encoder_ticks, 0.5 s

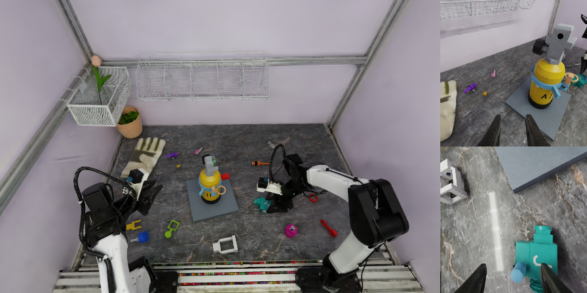R joints 15 97 57 -48 -35 -62, 252 -136 70, -13 57 -81, 96 -14 -25, 61. L joints 29 44 31 -23 60 32, 256 273 229, 76 -58 -30, -61 -79 -1, 25. Camera -110 67 878, 63 -2 -77, -2 -100 0
2219,3155,2699,1498,1645,1338,61,2375,2551,2405,1792,2725,2412,25

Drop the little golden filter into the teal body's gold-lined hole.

1945,3154,2518,1699,1363,1060,61,2375,2551,2405,1792,2725,2412,25
